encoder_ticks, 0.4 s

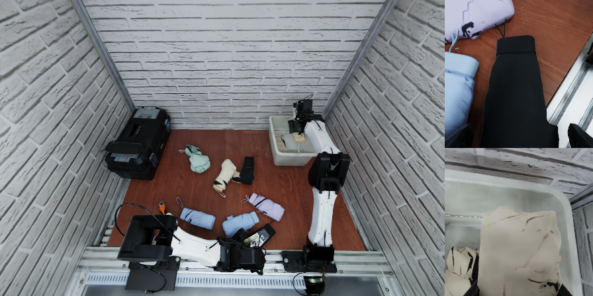R joints -2 135 130 -44 11 -11, 612 -365 165, 62 -22 -75, -2 -96 27, 55. L joints -92 101 48 -2 -25 -29, 53 -90 44, 40 -53 -75, -82 -57 -3, 88. Camera -94 29 861, 62 1 -78, 1 -100 -1
2023,3583,3522,1547,2174,1924,55,1003,3194,2592,2023,1760,1723,88

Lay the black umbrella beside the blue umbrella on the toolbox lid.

2022,3634,3395,1682,2169,1926,15,1030,3270,2601,2126,1778,1753,87
